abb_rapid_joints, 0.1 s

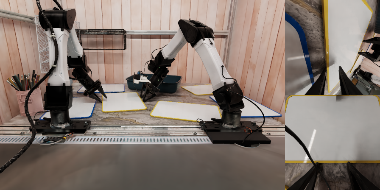R joints 31 127 87 -37 -34 -68, 345 8 13, -13 58 -81, 98 21 0, 70. L joints 4 103 52 -33 39 -11, 305 220 21, 10 -61 -78, 20 -76 62, 31. Camera -591 5 314, 96 1 -29, 1 -100 0
T_ROB_R: MoveAbsJ [30.9,127.5,87.5,-37.1,-33.6,-68.0], vmax, fine, tool0;
T_ROB_R: g_MoveTo 69.6;
T_ROB_L: MoveAbsJ [3.7,103.4,52.0,-33.5,38.7,-11.3], vmax, fine, tool0;
T_ROB_L: g_MoveTo 31.2;

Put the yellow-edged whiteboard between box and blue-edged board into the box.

T_ROB_R: MoveAbsJ [31.3,130.0,86.7,-37.5,-30.2,-68.7], vmax, fine, tool0;
T_ROB_R: g_MoveTo 70.4;
T_ROB_L: MoveAbsJ [6.8,106.1,49.4,-28.8,56.8,-5.5], vmax, fine, tool0;
T_ROB_L: g_MoveTo 30.3;
